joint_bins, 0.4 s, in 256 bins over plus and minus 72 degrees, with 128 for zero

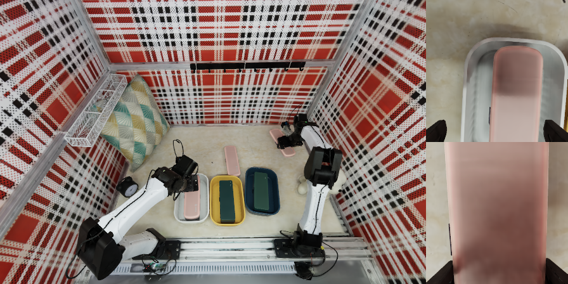R joints -10 132 114 -54 -8 -22, 519 -371 72, 32 8 -95, 22 -97 0, 74. L joints -33 69 55 -56 -13 -37, 237 192 147, 39 1 -92, 9 -100 2, 87. Camera -118 54 888, 64 0 -77, -1 -100 -1

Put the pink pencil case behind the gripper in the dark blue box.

146 83 72 141 139 157 172 150 132 136 128 136 149 255
